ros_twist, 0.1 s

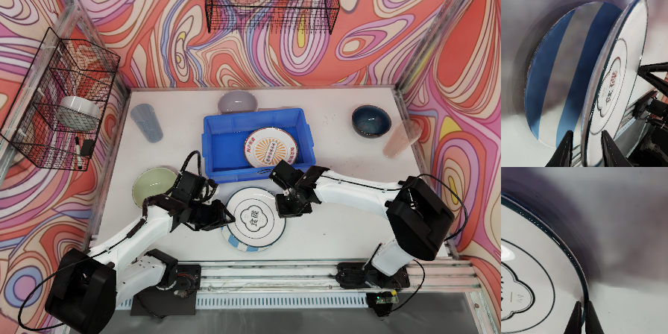R 185 -57 38, 1 19 -98, 13 -97 -19, 3. L 153 121 65, 5 -66 -75, 10 -75 66, 27. Camera -113 47 896, 48 1 -88, -1 -100 -1

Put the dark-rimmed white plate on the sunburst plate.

right_twist: {linear: {x: 0.000, y: 0.000, z: 0.000}, angular: {x: 0.00, y: 0.00, z: 0.00}}
right_gripper: {position: 0.002}
left_twist: {linear: {x: 0.000, y: 0.000, z: 0.000}, angular: {x: -0.02, y: -0.02, z: -0.04}}
left_gripper: {position: 0.028}
